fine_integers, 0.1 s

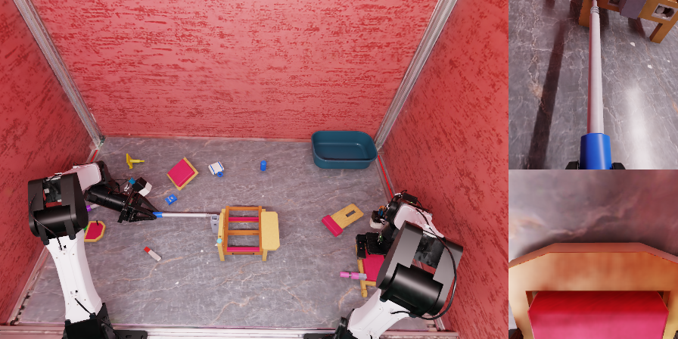R 237 -439 27, -3 0 -100, -9 -100 0, 87. L 355 252 54, -11 -88 -46, -96 -2 26, 18. Camera -117 -55 872, 63 -1 -78, 1 -100 2
23718,-43884,2709,31344,-1412,-463,8730,35503,25195,5423,16305,-13584,7056,1762

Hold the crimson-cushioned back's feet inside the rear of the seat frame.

23731,-43870,2682,31340,-1401,-455,8573,35501,25195,5421,16302,-13567,7051,296
